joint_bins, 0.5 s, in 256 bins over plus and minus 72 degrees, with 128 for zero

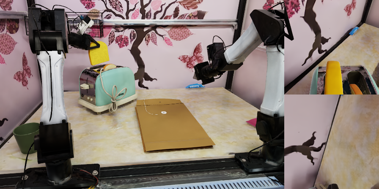R joints 5 98 55 15 -7 77, 485 -242 148, 86 19 -46, -41 -27 -87, 0. L joints 10 120 115 -30 59 27, 547 249 302, 56 -77 -29, -80 -60 4, 12. Camera -436 137 399, 93 -11 -34, -11 -99 0

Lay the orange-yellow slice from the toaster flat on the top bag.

128 128 128 128 128 128 0 128 128 127 129 128 127 32
